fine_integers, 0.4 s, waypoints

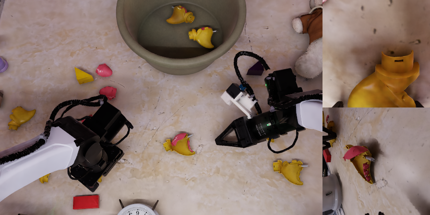R 246 -110 48, -14 81 -58, 34 -51 -79, 10. L 179 179 16, -1 0 -100, 81 -58 -1, 66. Camera -7 -1 850, 39 4 -92, 2 -100 -4
24565,-11034,4778,-21382,-4522,-478,990,17882,17878,1618,-27892,-14388,214,6560

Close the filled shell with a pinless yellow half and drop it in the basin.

24590,-11021,4805,-21376,-4510,-478,940,17532,18504,5464,-29490,-9921,472,6548
